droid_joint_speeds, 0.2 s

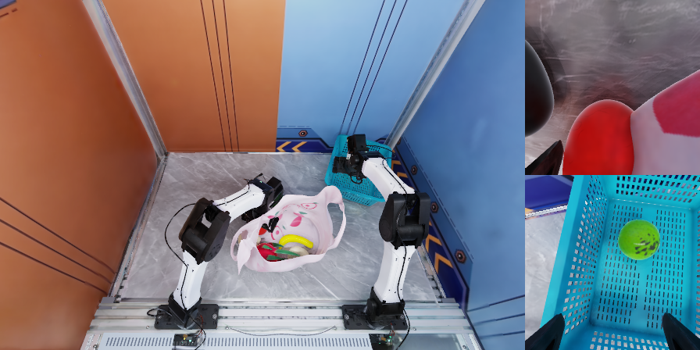R joints 3 120 103 -41 10 14, 532 -301 138, 53 -14 -83, -23 -97 1, 90. L joints -38 120 91 -62 -1 -13, 312 71 46, -1 2 -100, -41 -91 -1, 87. Camera -124 66 905, 63 -1 -78, 0 -100 1

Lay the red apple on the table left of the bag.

[0.00, 0.00, -0.03, 0.02, 0.00, -0.01, 0.05, -0.01, -0.03, -0.05, 0.05, 0.00, -0.01, 0.19]
